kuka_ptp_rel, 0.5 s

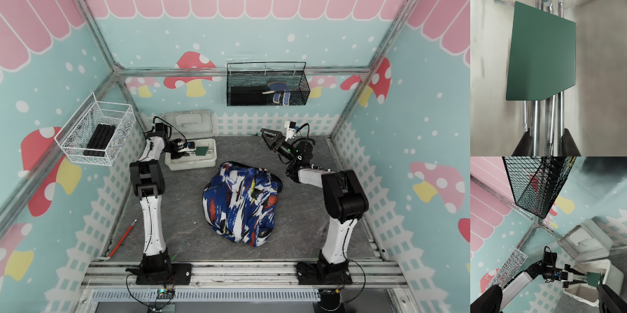R joints 12 114 65 66 -39 70, 497 -91 275, 60 77 21, 52 -17 -84, 84. L joints 8 148 132 -54 34 95, 574 301 48, 36 -49 -79, -93 -8 -37, 25. Camera -111 43 881, 62 -1 -78, 0 -100 1

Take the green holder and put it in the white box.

R: GRIP(84.0)
L: PTP_REL {A1 0.02, A2 1.25, A3 1.24, A4 -0.67, A5 0.36, A6 0.56}
L: GRIP(42.2)
